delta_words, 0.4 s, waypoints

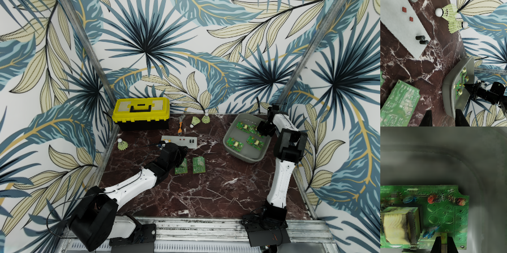R 489 854 633, 3 97 23, 82 11 -56, 7. L -18 719 426, 46 50 74, 37 -86 35, 23. Camera 887, 1 78 63, 100 -1 0

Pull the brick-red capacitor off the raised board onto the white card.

R left 23 up 97 away 9 tipaway 17 ccw 1 tipright 5 close 7 L right 2 up 13 away 8 ccw 4 tipright 10 close 1
